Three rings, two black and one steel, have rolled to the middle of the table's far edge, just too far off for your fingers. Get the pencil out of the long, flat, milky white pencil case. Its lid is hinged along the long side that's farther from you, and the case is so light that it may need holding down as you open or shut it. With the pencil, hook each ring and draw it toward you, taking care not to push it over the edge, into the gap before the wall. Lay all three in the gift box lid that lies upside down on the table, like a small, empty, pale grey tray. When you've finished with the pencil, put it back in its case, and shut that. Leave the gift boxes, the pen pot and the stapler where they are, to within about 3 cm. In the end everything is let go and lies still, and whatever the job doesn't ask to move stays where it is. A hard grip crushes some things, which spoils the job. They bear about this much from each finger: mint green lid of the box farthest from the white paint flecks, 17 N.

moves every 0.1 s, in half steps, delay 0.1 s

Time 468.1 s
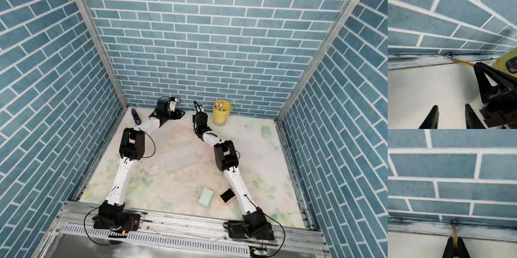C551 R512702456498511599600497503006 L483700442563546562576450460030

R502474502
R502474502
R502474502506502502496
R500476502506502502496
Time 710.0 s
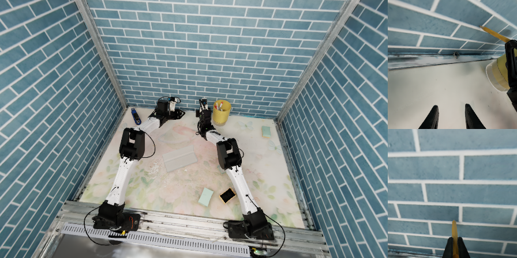C551 R517685457498487599600497502006 L483700442563546562576450460030

R493540489486500497496
R489550491482500497496
R487560493478498498496
R488570495472498498496
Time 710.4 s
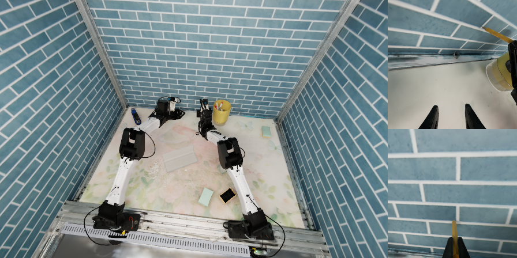C551 R518684456498488599600497501006 L483700442563546562576450460030

R486582495468498499496
R488588497466500499496
R488592499464500499496
R488590499466498499496
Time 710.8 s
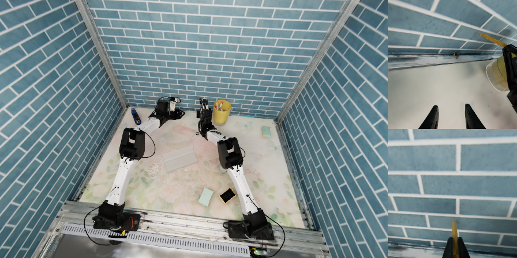C551 R518688456498495600600497502006 L483700442563546562576450460030

R488584501470498498496
R488580499474498498496
R490584499474500498496
R490592499474500496496
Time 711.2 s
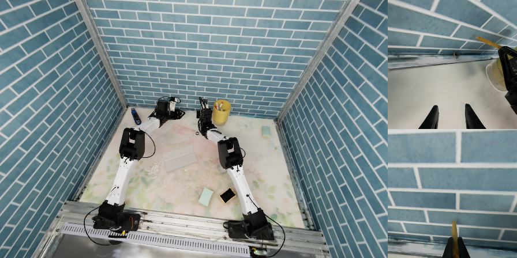C551 R518689457498500600600498502006 L483700442563546562576450460030

R490594499474500496496
R490602499476500496496
R492612499474498496496
R492620499474498496496
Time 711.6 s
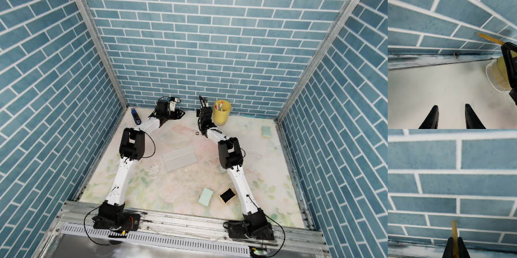C551 R518687458498500600600498502006 L483700442563546562576450460030

R492628499472498496496
R490628497472500496496
R490626495472500496496
R490626495474498496496
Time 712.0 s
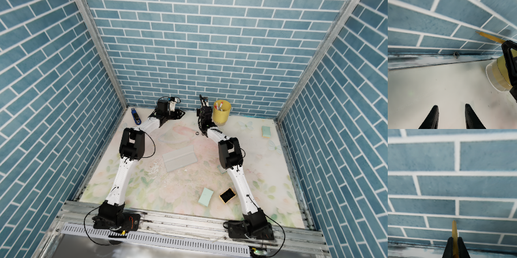C551 R519687458499501600600498501006 L483700442563546562576450460030

R490626495474498496496
R489628493474498496496
R489628493474498496496
R490626495473498494496
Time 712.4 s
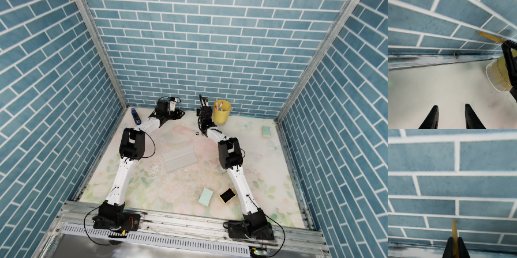C551 R519687458499501600600499501006 L483700442563546562576450460030

R490626495473498494496
R489626493473496494496
R489626493473496494496
R492626495473494494496
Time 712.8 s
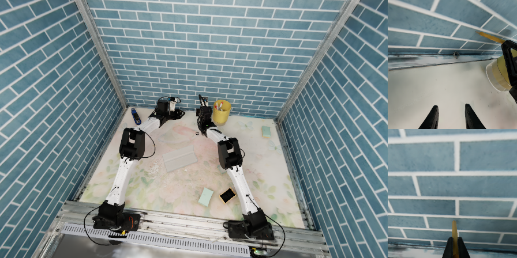C551 R518687458500501600600499500006 L483700442563546562576450460030

R492626495473494494496
R491626493473494494496
R500500500500500500496
hold
R500504500
R500506500
R498506496498498496496
R497506490498496494496
R497506486496496494496
R495504484496496494496
R489500485496498496496
R485500483
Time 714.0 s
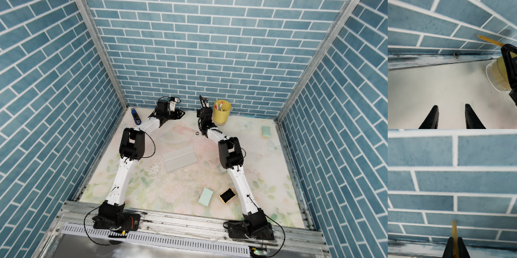C551 R519687457499502600600498501006 L483700442563546562576450460030

R485506483496498496496
R485510483494498496496
R485510487494498496496
R485508491494498496496
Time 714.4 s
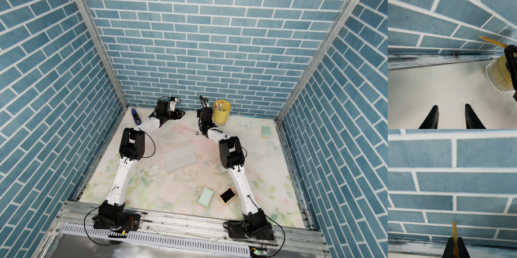C551 R520687456499502600600498501006 L483700442563546562576450460030

R487508493496498496496
R487508493496498496496
R487508493496498496496
R487508493
R489506493
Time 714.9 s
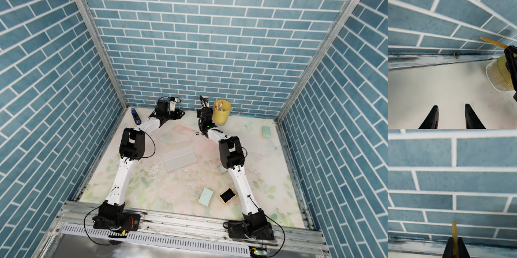C551 R520687456499502600600497501006 L483700442563546562576450460030

R490506495
R490508497
R494508498
R498508500
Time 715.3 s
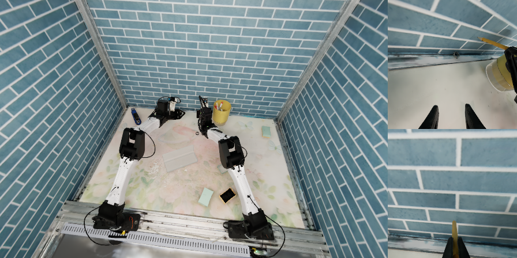C551 R518687455498503600600496502006 L483700442563546562576450460030

R502504500
R502504502
R504502502
hold
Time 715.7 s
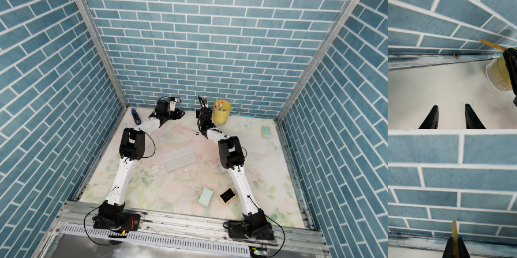C551 R518688455498504600600496502006 L483700442563546562576450460030

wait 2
R502508502498502500496
R502516502494502500496
R502526502492502501496
R502534504492500501496
R500538504492500503496
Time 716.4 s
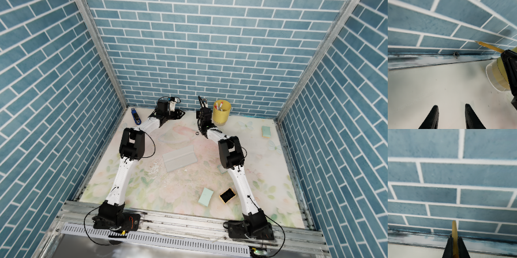C551 R518689455498506600600495502006 L483700442563546562576450460030

R500546506492500503496
R500556506490500503496
R500568506490500503496
R503582508488500503496
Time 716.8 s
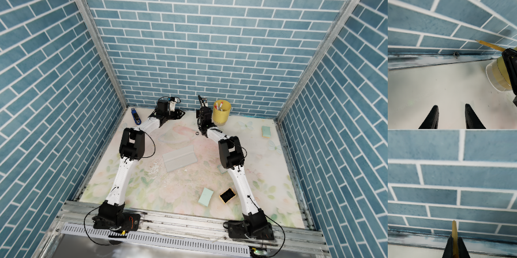C551 R518688455498507600600495502006 L483700442563546562576450460030

R503590508486500501496
R502586506488500501496
R502578506490500501496
R504570506492500503496
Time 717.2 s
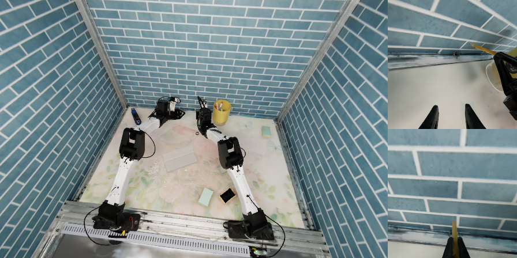C551 R518693456499509600600495502006 L483700442563546562576450460030

R504562506492500503496
R504562506492500503496
R505564508492500503496
R505564508494500502496
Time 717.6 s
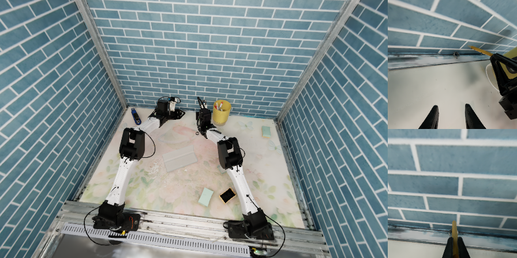C551 R517694456499510600600495502006 L483700442563546562576450460030

R502568506492500503496
R502566504492500501496
R502560502492500503496
R504556502492500503496
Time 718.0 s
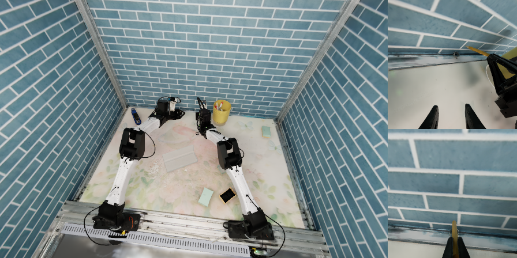C551 R517696457499510600600495502006 L483700442563546562576450460030

R504554502492500503496
R504554502492500503496
R502552500494500500496
R502538498
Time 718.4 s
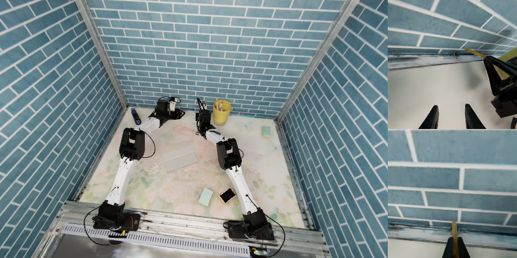C551 R517698457499510599600496502006 L483700442563546562576450460030

R500516500
R500496500
R500490500
R500490500
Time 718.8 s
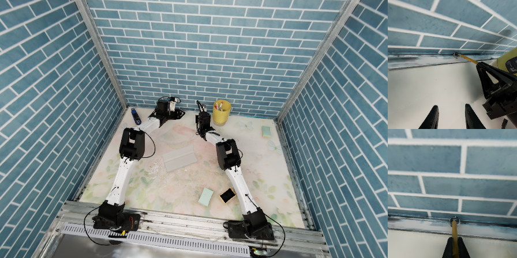C551 R517704457498513599600496502006 L483700442563546562576450460030

R500490500
R500490502
R500492500
R500492500
R500492500
R502492500
R500494500
R500496500
hold
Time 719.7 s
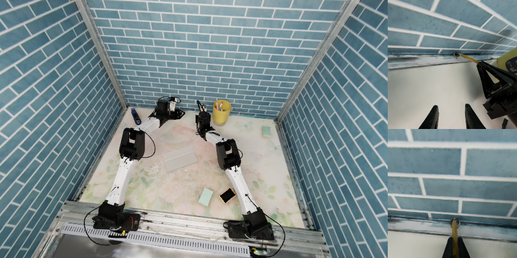C551 R517703457498513599600496502006 L483700442563546562576450460030

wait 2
R502502502
R502506502
R500510504
R500512504
R500516506
R502520506
R503522508
R502528506
R502532506
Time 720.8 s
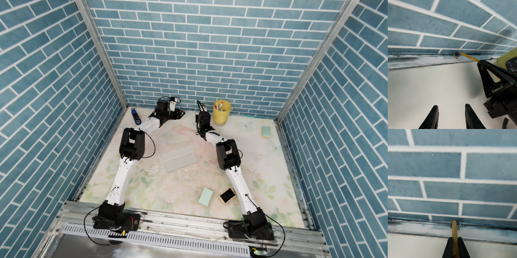C551 R517703457498511599600497502006 L483700442563546562576450460030

R502532506
R503528508
R502528506
R504528504
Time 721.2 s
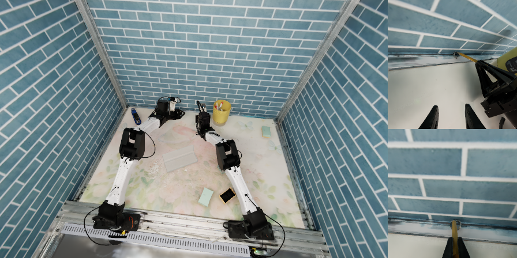C551 R517704458498511599600497502006 L483700442563546562576450460030

R504528504
R504528504
R504528504
R504528502
R504528502
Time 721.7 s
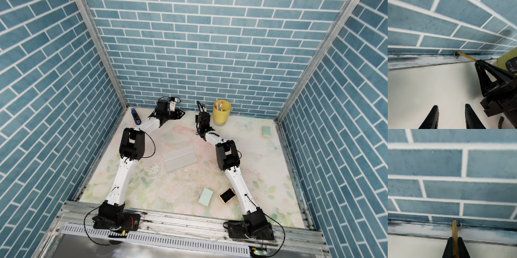C551 R517704458498510599600497502006 L483700442563546562576450460030

R504522500
R504510502
hold
hold
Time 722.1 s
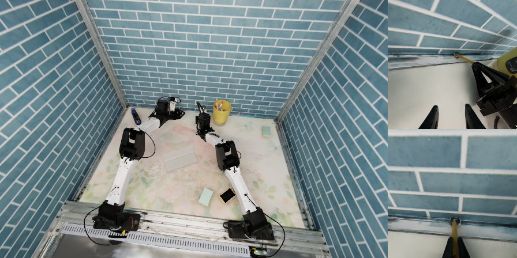C551 R517707458498511599600497502006 L483700442563546562576450460030

hold
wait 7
R500506500
R500508500
R500508502
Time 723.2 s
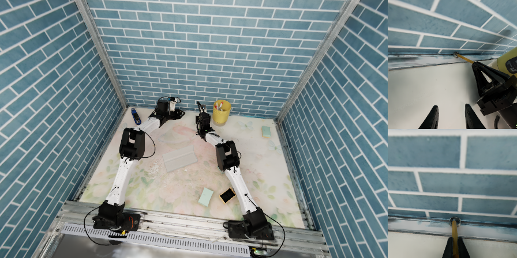C551 R517707458498512599600496502006 L483700442563546562576450460030

R500508502
R500504502
R500506502
R500506502
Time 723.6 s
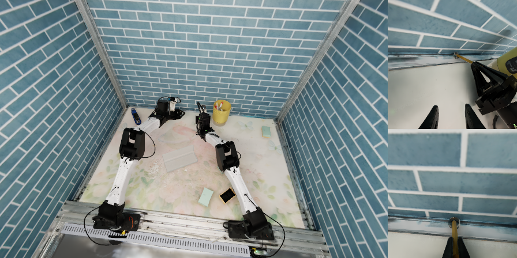C551 R517707459498512599600497502006 L483700442563546562576450460030

R502506502
R502504502
R502504502
R502504502
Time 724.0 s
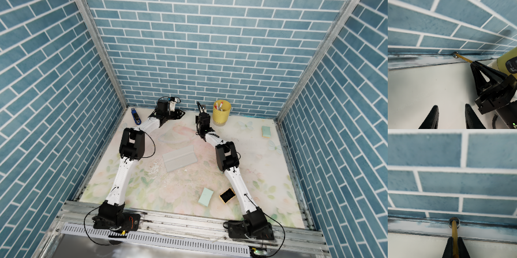C551 R517707459499512599600497502006 L483700442563546562576450460030

R502506502
R502504500
R502506500
R502506500
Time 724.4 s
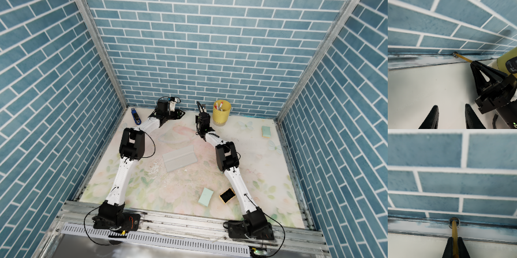C551 R517707459499512599600496502006 L483700442563546562576450460030

R502506500
R502504500
R502504500
R502504500
R502504500
R502504500
R502504500
R502504500
R502498502
R502492502500500502496
R502486504
R502480504502500502496
R502476506
R502472506
R500470506
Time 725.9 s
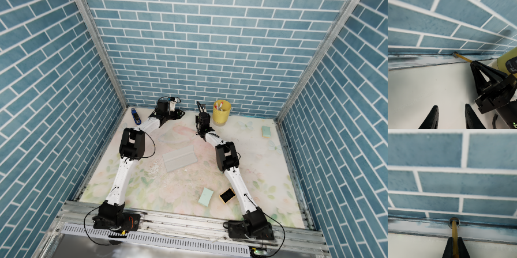C551 R517707459499513599600496502006 L483700442563546562576450460030

R500468506502500502496
R500466506
R500464506502500502496
R500462506
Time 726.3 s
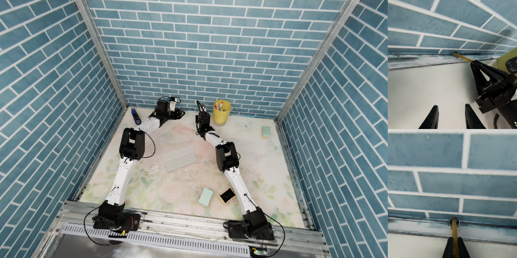C551 R517707460499514599600496502006 L483700442563546562576450460030

R500460506502500502496
R500458506
R500456506502500502496
R500456506
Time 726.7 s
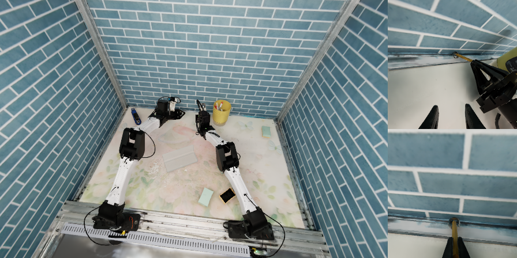C551 R517706460498516599600495503006 L483700442563546562576450460030

R498454506
R500456504
R500456504506500502496
R500458504506500502496
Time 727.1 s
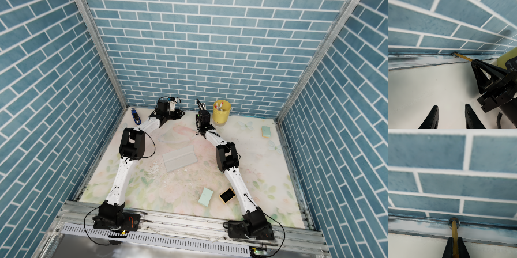C551 R517706460498518598600495503006 L483700442563546562576450460030

R500458504506500502496
R500456504506502502496
R500456504506502502496
R500458504506502502496
R500460504506502504496
R500462504508502503496
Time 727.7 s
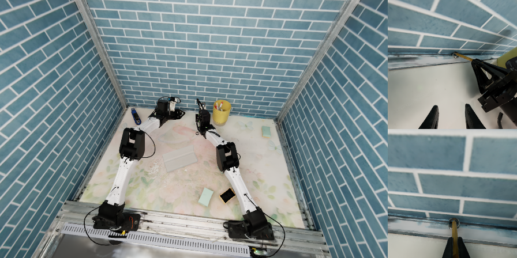C551 R517706460498518598600495503006 L483700442563546562576450460030

R500464504508502503496
R500464504508502503496
R500466504508502503496
R500466502506502502496
R500468504506500502496
R500468502506500502496
R500468502506500502496
R500470502506500502496
R500478502506500502496
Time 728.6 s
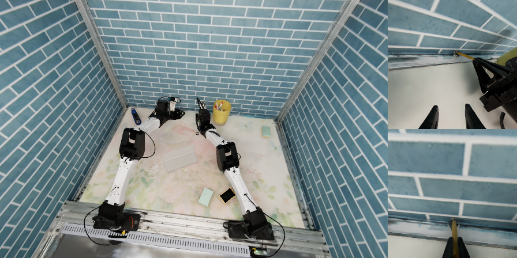C551 R517703460498517598600495503006 L483700442563546562576450460030

R498496502
hold
R502500504
R502498504
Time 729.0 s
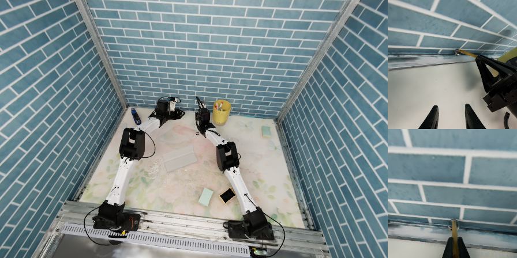C551 R517702460498517599600495503006 L483700442563546562576450460030

R502500504
R504500504
R504500504
R502500504
R502500504
R502500504
R502502502
R504502502
R504504502500500502496
R504506502
R502508502
R504510500498500500496
R504510500
R504512500
R504512500
R504512500
R504512500
R504512500
R504512500
R504512500
R504512500
R504512500
R504512500
R504512500
R504512500
R504512500
R502512500
R504512500
R504512500496500498496
R504514500
R502514498
R504514498
R504516498494500498496
R504514498494500498496
R504514498494500498496
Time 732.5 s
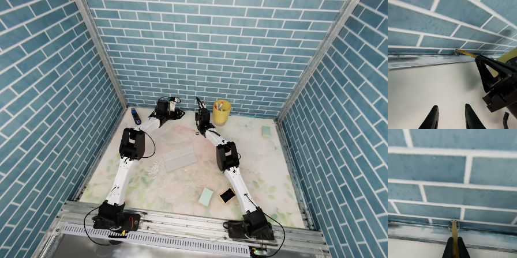C551 R516702460498516599600495503006 L483700442563546562576450460030

R504514498494500498496
R504514498494500498496
R504514498494500498496
R504514498494500498496
R504514498494502498496
R504514498494502498496
R504514498494502498496
R504512498494502498496
R504512498494502498496
R504512498494502498496
R504512498494502498496
R502510498
R496508498
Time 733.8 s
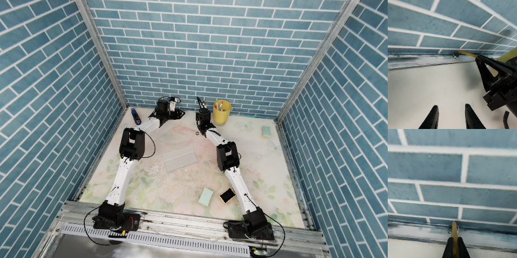C551 R518702460498517598600495503006 L483700442563546562576450460030

R490512495
R490514495
R488516495
R488516495
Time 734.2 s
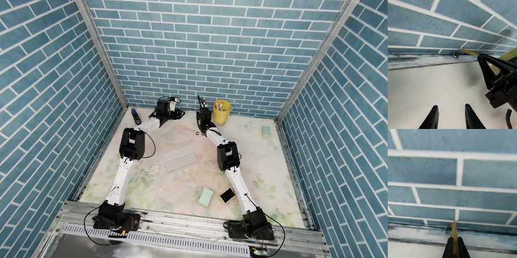C551 R519701461499518598600495502006 L483700442563546562576450460030

R490512495
R491508493494498502496
R495506492492498503496
R493504489490498503496
R489496489492498501496
R489484489492498501496
R491484491492498501496
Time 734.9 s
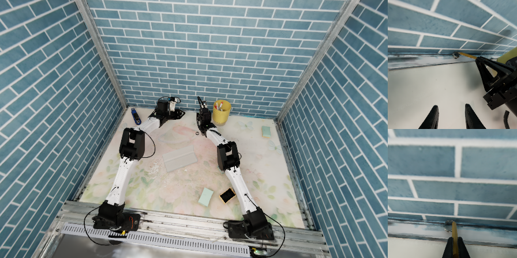C551 R519704460500520598600496501006 L483700442563546562576450460030

R491486491492496501496
R491486493494496500496
R489488493494496500496
R489488493496496500496
